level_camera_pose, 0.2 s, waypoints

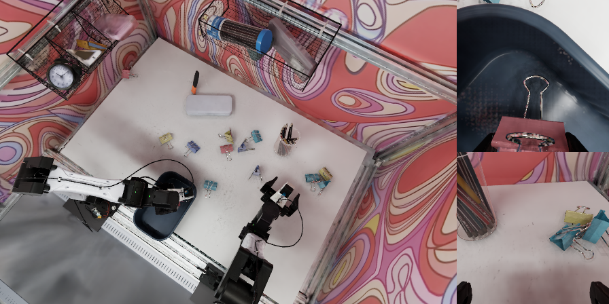R 214 965 164, 60 34 72, 77 -1 -64, 94. L -205 992 126, 31 95 8, 20 2 -98, 50. Camera 1037, 0 95 30, 100 0 0
R553741291560534572577499436094 L449748281531595508520502402050

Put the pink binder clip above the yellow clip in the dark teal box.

L449752282533594508522501402009
